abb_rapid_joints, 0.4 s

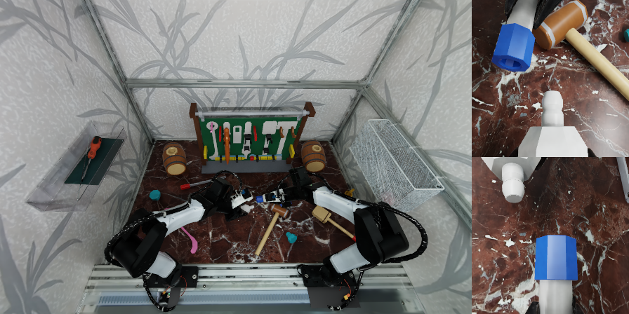R joints 19 89 48 -18 -37 -79, 297 -95 90, 20 70 -69, 90 16 41, 22. L joints -35 85 42 -7 30 25, 239 23 90, 15 -73 -66, -96 -27 9, 38. Camera -116 67 883, 64 -1 -77, -1 -100 1
T_ROB_R: MoveAbsJ [18.7,88.8,48.5,-17.7,-36.6,-78.9], vmax, fine, tool0;
T_ROB_R: g_MoveTo 21.6;
T_ROB_L: MoveAbsJ [-35.4,85.2,42.4,-6.6,30.2,24.6], vmax, fine, tool0;
T_ROB_L: g_MoveTo 37.8;

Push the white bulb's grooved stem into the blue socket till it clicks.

T_ROB_R: MoveAbsJ [17.7,87.2,49.3,-25.9,-41.0,-88.2], vmax, fine, tool0;
T_ROB_R: g_MoveTo 0.0;
T_ROB_L: g_MoveTo 0.0;
